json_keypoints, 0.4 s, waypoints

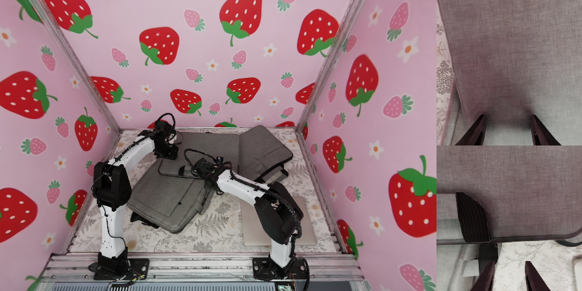R 326 -71 79, 43 -5 -90, -15 -99 -1, 36. L 491 172 81, 31 -8 -95, -24 -97 1, 50. Camera -92 -88 879, 63 1 -78, 0 -100 -2
{"right": {"points": [273.6, -64.6, 187.2, 329.8, -43.6, 79.7, 321.3, -98.8, 79.0]}, "left": {"points": [453.3, 182.5, 194.8, 482.3, 138.6, 81.4, 498.8, 206.3, 80.9]}}

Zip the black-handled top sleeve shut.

{"right": {"points": [287.7, -49.6, 177.2, 343.1, -29.6, 69.5, 336.8, -80.7, 69.1]}, "left": {"points": [454.4, 179.3, 183.1, 479.4, 136.8, 68.3, 498.0, 203.8, 68.6]}}
